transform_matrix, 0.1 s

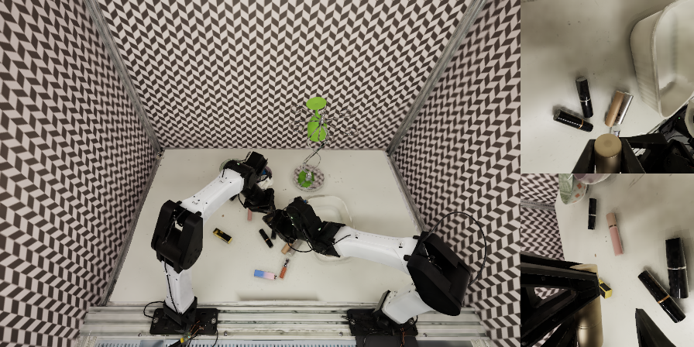R 278 38 118, 48 64 -60, -21 -58 -79, 53. L 319 37 131, -5 -50 -87, -22 -84 49, 20. Camera -115 70 877, 63 0 -78, 0 -100 0
right matrix: 0.852 -0.207 0.481 0.278 -0.502 -0.583 0.639 0.038 0.148 -0.786 -0.601 0.118; gripper: 0.053
left matrix: 0.975 -0.219 -0.046 0.319 -0.212 -0.841 -0.497 0.037 0.070 0.495 -0.866 0.131; gripper: 0.020

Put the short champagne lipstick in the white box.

right matrix: 0.850 -0.194 0.490 0.282 -0.506 -0.563 0.653 0.043 0.150 -0.803 -0.577 0.129; gripper: 0.048
left matrix: 0.974 -0.221 -0.046 0.319 -0.215 -0.842 -0.495 0.037 0.071 0.492 -0.867 0.131; gripper: 0.000
